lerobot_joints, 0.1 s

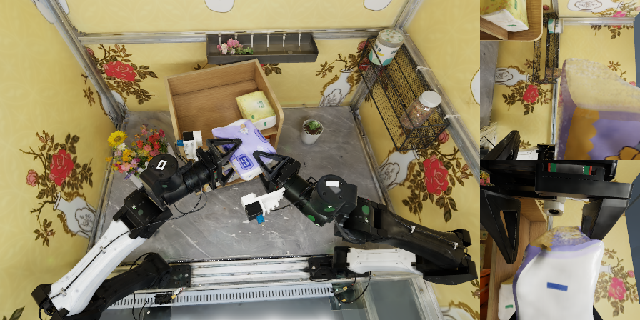R joints 72 60 73 -15 29 -90, 187 -14 470, 74 68 -3, 1 3 100, 36. L joints -45 57 69 -15 14 -90, 217 37 456, 53 -85 -5, 4 -4 100, 76. Camera -107 47 977, 51 -3 -86, -5 -100 0
{"right_j1.pos": 71.8, "right_j2.pos": 59.9, "right_j3.pos": 73.0, "right_j4.pos": -15.3, "right_j5.pos": 28.8, "right_j6.pos": -90.0, "right_grip.pos": 40, "left_j1.pos": -45.0, "left_j2.pos": 57.2, "left_j3.pos": 69.4, "left_j4.pos": -14.9, "left_j5.pos": 13.5, "left_j6.pos": -89.8, "left_grip.pos": 85}

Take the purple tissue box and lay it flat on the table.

{"right_j1.pos": 71.9, "right_j2.pos": 59.7, "right_j3.pos": 72.9, "right_j4.pos": -14.5, "right_j5.pos": 28.4, "right_j6.pos": -89.9, "right_grip.pos": 34, "left_j1.pos": -45.6, "left_j2.pos": 58.0, "left_j3.pos": 71.0, "left_j4.pos": -14.2, "left_j5.pos": 11.4, "left_j6.pos": -90.0, "left_grip.pos": 74}
